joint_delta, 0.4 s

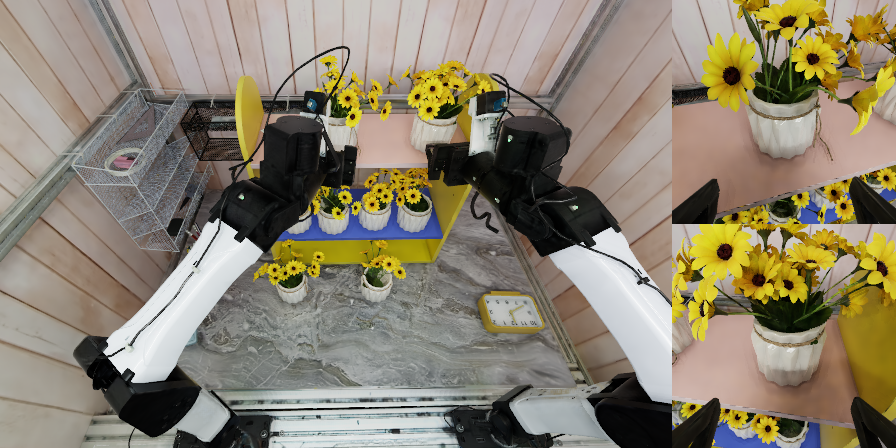R joints 25 82 100 -32 17 3, 411 -175 468, 96 13 -24, 13 -99 0, 94. L joints -36 93 110 -33 -21 -5, 415 71 466, 94 -25 -24, -26 -97 0, 93. Camera -50 61 802, 63 -1 -77, -2 -100 0

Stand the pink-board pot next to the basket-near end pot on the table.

R471615573572484484501 L539623615541532517501
